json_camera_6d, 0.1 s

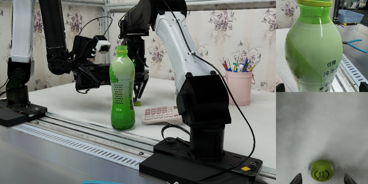R -5 16 980, 1 98 22, 28 -21 94, 49. L -72 -25 764, 60 28 -75, -80 9 -60, 90. Camera 265, 0 -97 -22
{"right": {"position": [-0.005, 0.016, 0.980], "rotation": [-0.961, -0.047, 0.272, 0.276, -0.211, 0.938], "gripper": 0.049}, "left": {"position": [-0.072, -0.025, 0.764], "rotation": [0.104, -0.955, -0.277, -0.795, 0.087, -0.600], "gripper": 0.090}}

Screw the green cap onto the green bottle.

{"right": {"position": [-0.003, 0.026, 0.980], "rotation": [-0.960, -0.045, 0.275, 0.279, -0.202, 0.939], "gripper": 0.048}, "left": {"position": [-0.054, -0.027, 0.754], "rotation": [0.052, -0.959, -0.278, -0.798, 0.128, -0.589], "gripper": 0.091}}
